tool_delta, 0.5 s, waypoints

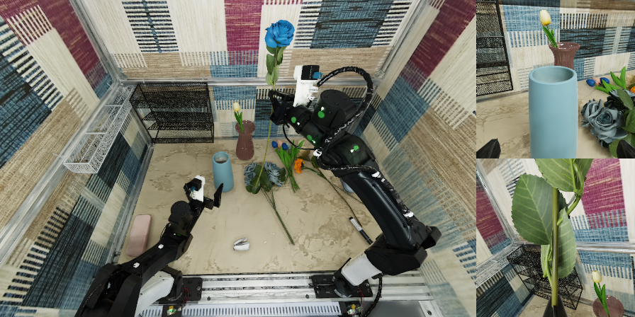R 90 324 480, -54 -5 84, 79 32 52, 0. L -121 669 412, 38 1 93, 93 0 -38, 90. Camera 870, -1 78 62, 100 2 0

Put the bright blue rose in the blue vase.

R527469566505533500499 L500500500500500500501
